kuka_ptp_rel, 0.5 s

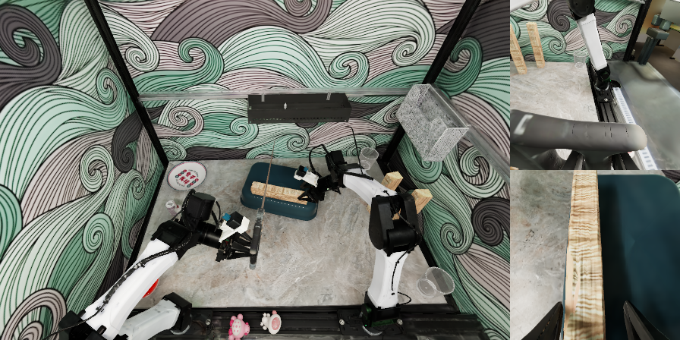R joints 7 116 90 -42 -41 -58, 433 -129 120, 19 68 -70, 96 -28 -1, 60. L joints -27 58 52 -41 67 37, 128 62 276, -20 -94 -28, -98 17 14, 27. Camera -141 35 897, 67 3 -74, 1 -100 -3

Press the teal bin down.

R: PTP_REL {A1 0.19, A2 4.18, A3 8.04, A4 4.48, A5 7.07, A6 15.87}
R: GRIP(60.2)
L: PTP_REL {A1 -0.18, A2 0.17, A3 -0.39, A4 0.33, A5 0.39, A6 -0.12}
L: GRIP(0.0)
